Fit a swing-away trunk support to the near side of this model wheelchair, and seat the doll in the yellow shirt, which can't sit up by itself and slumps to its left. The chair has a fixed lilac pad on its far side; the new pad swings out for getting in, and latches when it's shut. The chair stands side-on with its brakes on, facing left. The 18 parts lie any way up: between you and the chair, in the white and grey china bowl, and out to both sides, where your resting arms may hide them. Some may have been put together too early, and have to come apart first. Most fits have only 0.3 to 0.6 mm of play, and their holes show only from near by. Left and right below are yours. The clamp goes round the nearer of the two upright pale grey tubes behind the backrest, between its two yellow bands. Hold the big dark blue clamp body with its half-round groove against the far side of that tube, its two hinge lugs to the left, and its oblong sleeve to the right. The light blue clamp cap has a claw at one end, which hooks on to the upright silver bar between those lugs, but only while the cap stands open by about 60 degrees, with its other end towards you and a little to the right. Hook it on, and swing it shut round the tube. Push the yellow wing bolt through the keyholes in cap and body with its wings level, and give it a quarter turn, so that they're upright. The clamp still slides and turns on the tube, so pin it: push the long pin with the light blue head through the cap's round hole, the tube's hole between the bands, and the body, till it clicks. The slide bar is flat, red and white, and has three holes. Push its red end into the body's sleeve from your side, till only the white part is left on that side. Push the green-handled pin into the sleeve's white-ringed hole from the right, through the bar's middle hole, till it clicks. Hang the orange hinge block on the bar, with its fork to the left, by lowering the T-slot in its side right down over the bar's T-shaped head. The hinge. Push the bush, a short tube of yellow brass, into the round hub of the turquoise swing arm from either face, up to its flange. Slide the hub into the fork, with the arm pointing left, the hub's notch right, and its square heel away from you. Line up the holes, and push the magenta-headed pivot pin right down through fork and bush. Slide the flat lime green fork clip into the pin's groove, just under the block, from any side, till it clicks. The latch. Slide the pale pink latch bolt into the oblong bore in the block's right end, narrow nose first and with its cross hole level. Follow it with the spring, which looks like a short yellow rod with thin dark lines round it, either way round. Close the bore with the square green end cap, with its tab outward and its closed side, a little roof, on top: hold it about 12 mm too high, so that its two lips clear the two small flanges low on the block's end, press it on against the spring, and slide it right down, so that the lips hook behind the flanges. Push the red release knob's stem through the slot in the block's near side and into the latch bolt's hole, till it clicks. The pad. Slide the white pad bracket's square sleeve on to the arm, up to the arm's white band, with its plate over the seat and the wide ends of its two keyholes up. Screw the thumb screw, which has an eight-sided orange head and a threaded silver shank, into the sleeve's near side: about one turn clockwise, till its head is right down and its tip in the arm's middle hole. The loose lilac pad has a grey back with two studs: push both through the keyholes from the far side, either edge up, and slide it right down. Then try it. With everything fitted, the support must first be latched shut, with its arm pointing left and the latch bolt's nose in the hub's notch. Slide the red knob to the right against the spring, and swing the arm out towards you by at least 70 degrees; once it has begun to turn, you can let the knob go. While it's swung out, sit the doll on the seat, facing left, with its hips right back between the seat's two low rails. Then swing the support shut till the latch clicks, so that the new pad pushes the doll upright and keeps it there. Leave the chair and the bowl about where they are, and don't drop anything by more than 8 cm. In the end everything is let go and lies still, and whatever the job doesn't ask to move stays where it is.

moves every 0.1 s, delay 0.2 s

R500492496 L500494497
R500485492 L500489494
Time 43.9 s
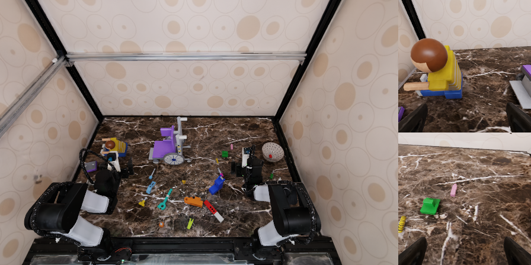C551 R557706378498550586600496505095 L407694374491520598599508507096

R492473485499497500487 L505481492499502500500
R483464479498494500487 L511479492497504500500
R467464467493487499467 L527486494489509499479
R456467459488482498474 L541493497483514499479
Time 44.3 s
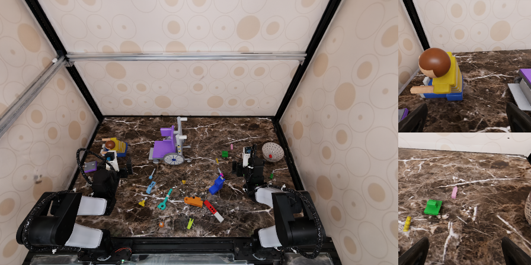C551 R556698375496549587600496507083 L407688371492517598599508507096

R453470448485478497470 L551496492478517500470
R454475438483476497483 L552501483474519500480
R461483431482477496491 L550503469472519501474
R466487429482477495500 L547503459471519502484
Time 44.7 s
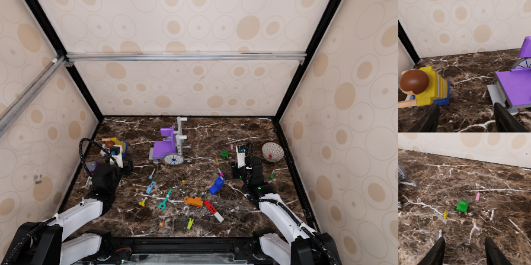C551 R541683363479552582596496527041 L422680370508528596599508489056

R474490434483480495500 L541502448471519503491
R478491439484482495500 L534501441472518504500
R483491448487485495500 L523501438474516505500
R486490455489487496500 L516501437476514505500
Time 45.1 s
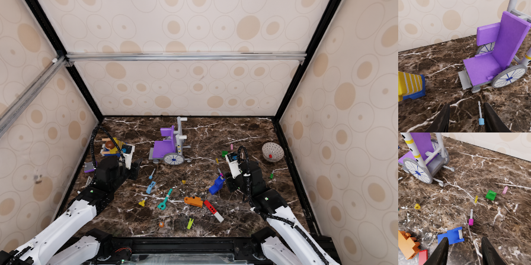C551 R530677344463563569587498549041 L436675359526548584594506467040

R491491466491491497500 L508501442479511505500
R495490473493494498500 L504501447481510504500
R498493483496497499500 L500500457485507503500
R501494490 L499500465488506503500
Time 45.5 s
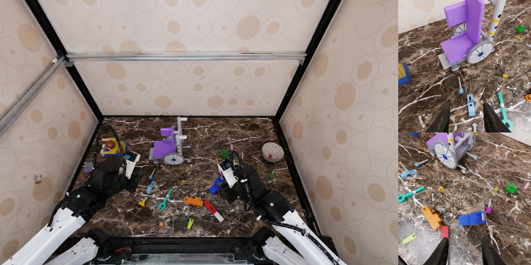C551 R525675334457569558580499560041 L441673344534562571589504455040

R502494495 L499499477492503501500
R501492497 L500497486495502500500
R500491498 L500495493
R500491498 L502493496
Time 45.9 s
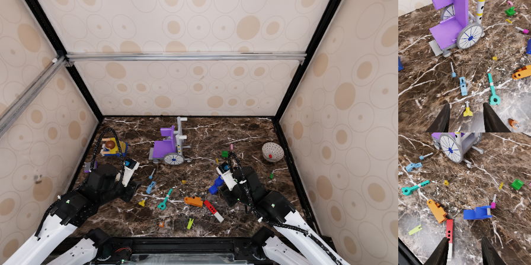C551 R525675331457572554578500562041 L441674335535570563586502449040

R499492499 L502491498
R500494499 L503491499
R500498500 L503492499
L502496499
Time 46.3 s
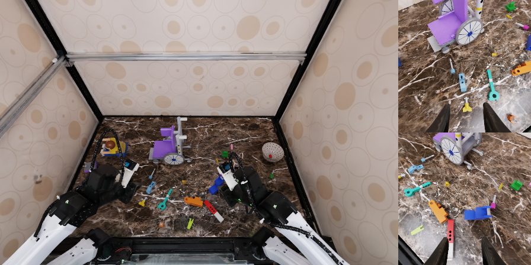C551 R525673330456571555578501562041 L441673333535571561586501449040

L501498500
hold
hold
L499509500494499503500
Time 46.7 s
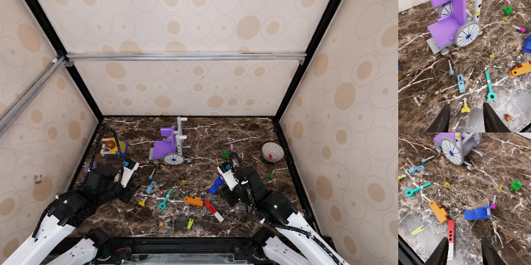C551 R525673330456571555578501562041 L441672333536570561586500449040

L498520500488498506500
L496535497478498512500
L493547494471497515500
L489552488466496518500
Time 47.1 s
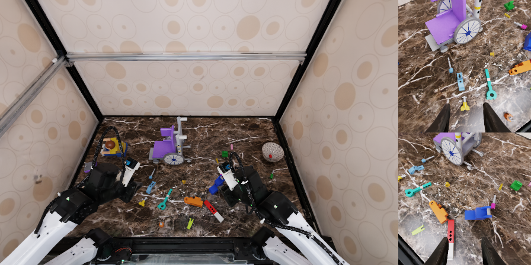C551 R525673330456571555578501562041 L441675334534575556586499449040

L486552482464496519500
L484548479466495518500
L483543477469495516500
L485538480477496512500
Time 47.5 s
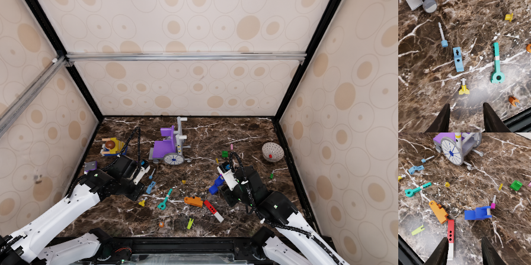C551 R525673330456571555579501562041 L440693331514597522588498452040

L487536484483497509500
L490530488490498505500
L491529489493498504500
L493521491495498502500
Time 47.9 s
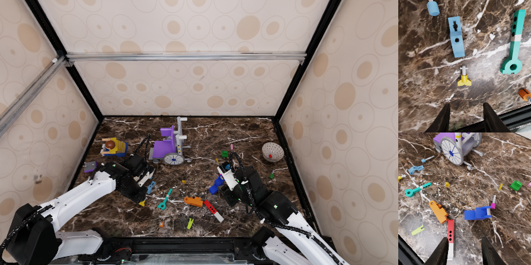C551 R525673330456571555579501562041 L438702328505600505589498454040

L494514494496499502500
L494510494496499502500
L493509493496499502500
L493508492496499503500
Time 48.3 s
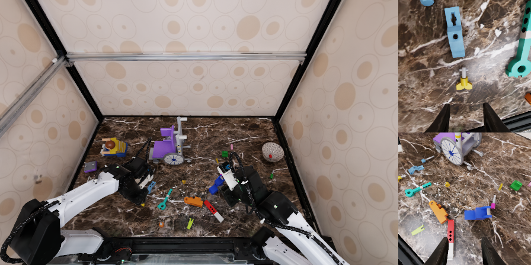C551 R525673330456571555579501562041 L438706328505600504589497455040

L492508491496499503500
L493507492496499503500
L494505494497499502500
L497503497
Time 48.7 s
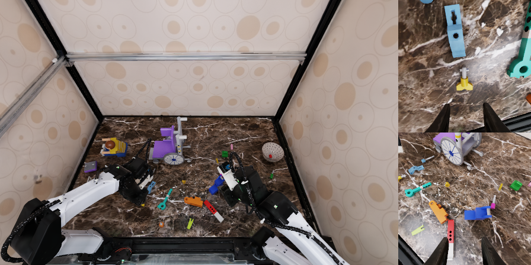C551 R525673330456571555579501562041 L437707327504600502589497455040

L498501498
hold
hold
hold
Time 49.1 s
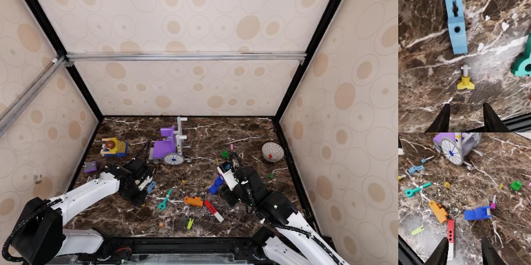C551 R525673330456571555579501562041 L436708326503600501590497456040

L500509499
L500515499499500501500
L501516500
L503514504501501501500
L505512506503501500500
L504511505
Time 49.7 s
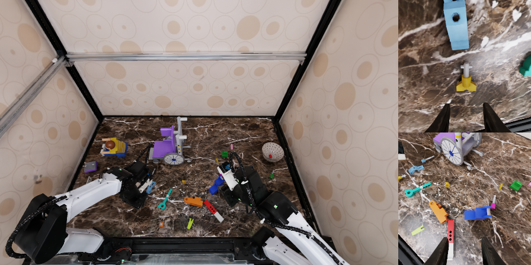C551 R525673330456571555579501562041 L435712325501600498590498457040

L503511505
L504508505
L504508505
L504508505
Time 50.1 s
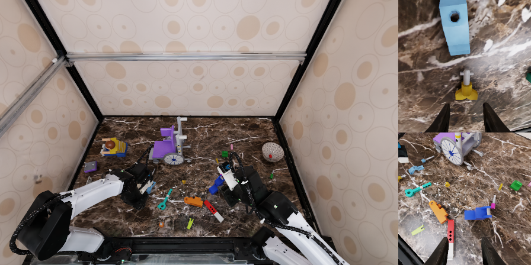C551 R525673330456571555579501562041 L435716325502600498590498457040

L503509504502501501500
L503506504
L503503504
L502501504
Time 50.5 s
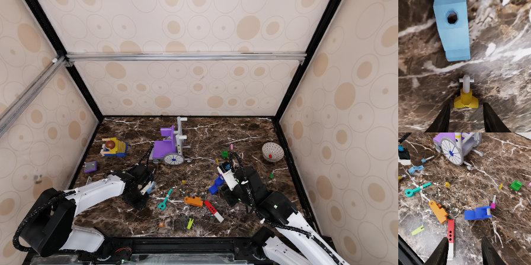C551 R525673330456571555579501562041 L436718325501600498590498457040

L502500504
L501500503
L501500502
L501500502
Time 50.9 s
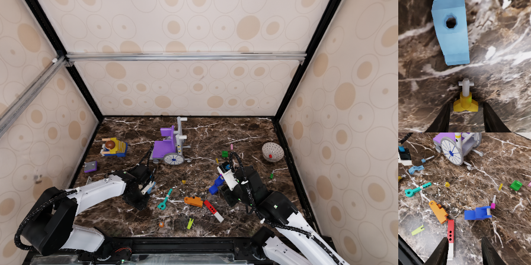C551 R525673330456571555579501562041 L436719325501600499590498457040

hold
hold
L500500500500500500495
L500500500500500500495
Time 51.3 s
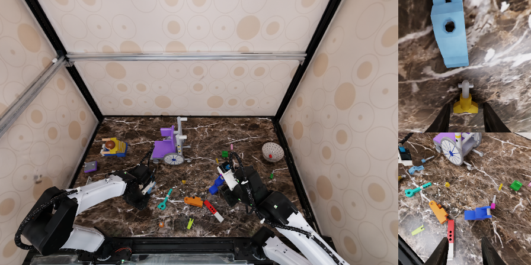C551 R525673330456571555579501562041 L436719326501600500590499456040

L500500500500500500490
L500500500500500500490
L500500500500500500490
L500500500500500500490
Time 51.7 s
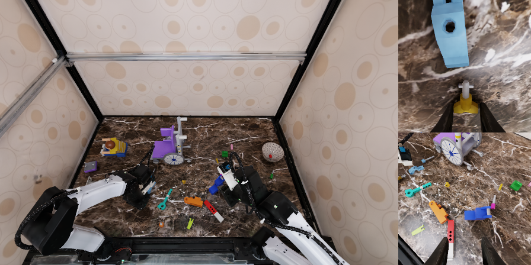C551 R525673330456571555579501562041 L436719326501600500590499456030

L500499500500500500490
L500500500500500500495
L500500500500500500495
L500500500500500500495
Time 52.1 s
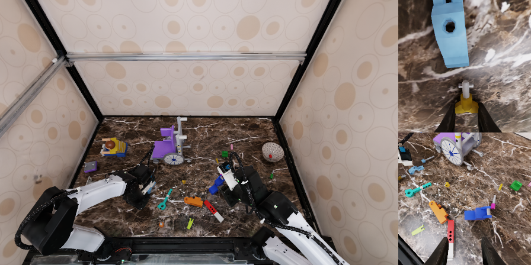C551 R525673330456571555579501562041 L436719326501600500590499456027

L500500500500500500505
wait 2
L500487501
L500474501500501500500
L492467512500511500500
L483465522501521499500
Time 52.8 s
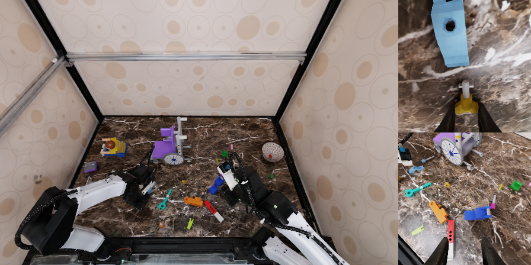C551 R525673330456571555579501562041 L436718326500600499590499456027

L471474527500531500500
L465483527499538501500
L466492523499540501500
L469498521499540501500
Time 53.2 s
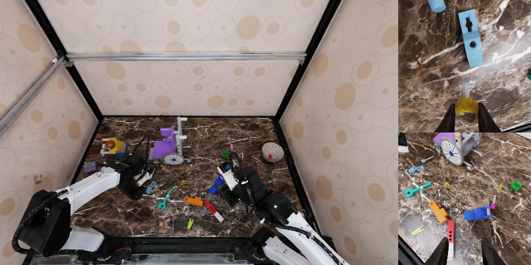C551 R525673330456571555579501562041 L431709334502600502583500444027

L477508515499533500500
L484516512500526499500
L493519509501518499500
L497520506502511499500
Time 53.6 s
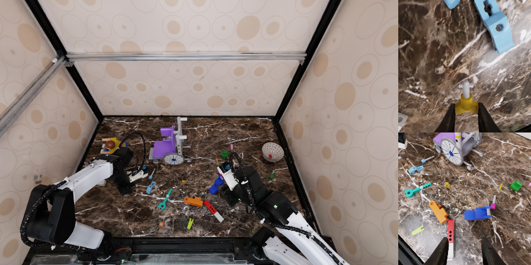C551 R525673330456571555579501562041 L421710339500600499562499421027

L500513504501507498500
L500507504502504498500
L500502504502502498500
hold
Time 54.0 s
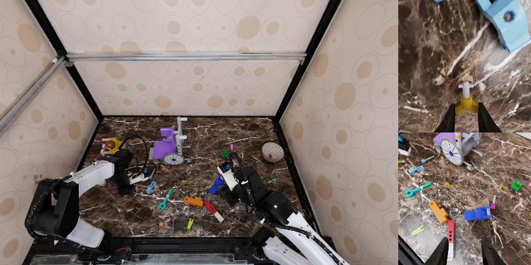C551 R525673330456571555579501562041 L420716341500600499552499415027

hold
hold
hold
hold
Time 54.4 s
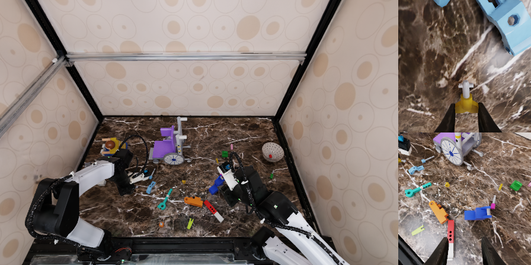C551 R525673330456571555579501562041 L420716341500600500552500415027

L502499499
L502499499
hold
hold
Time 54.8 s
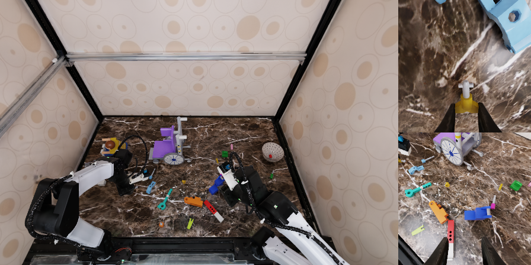C551 R525673330456571555579501562041 L420716341501600500551500414027

hold
hold
hold
L500502501499500501500
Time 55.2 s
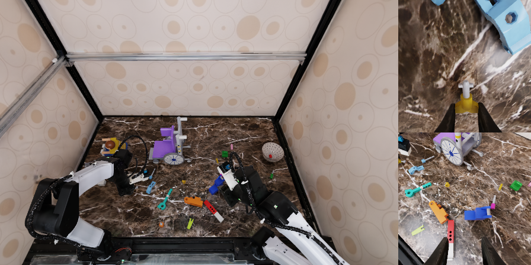C551 R525673330456571555579501562041 L420716341502600500551499414027

L500505500498501502500
L500508500498501502500
L500511500497502503500
L500513501497502503500
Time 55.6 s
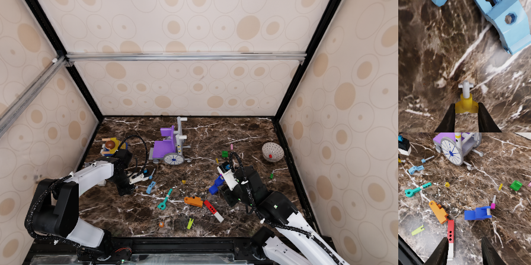C551 R525673330456571555579501562041 L420716341502600500551499414027

L499511500497502503500
L499508500498501503500
L499505500499501503500
L499505500499501503500
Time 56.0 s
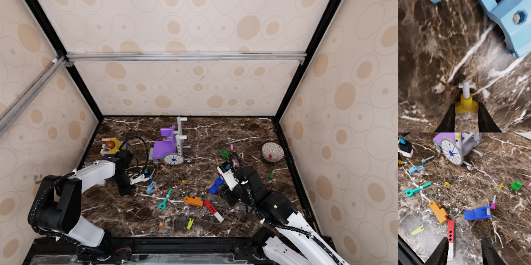C551 R525673330456571555579501562041 L420718341502600498551498414027

L499505499498501503500
L499505499498501503500
L499504499
L499502500
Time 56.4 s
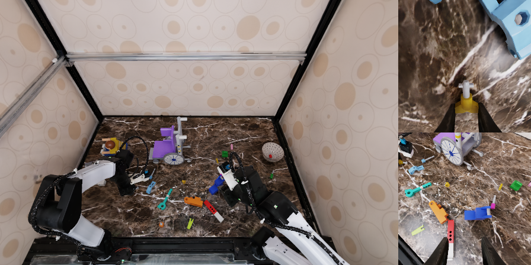C551 R525673330456571555579501562041 L420719341501600498551498414027

L499501500
L500500500500500500500
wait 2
L500500500500500500514
L500500500500500500510
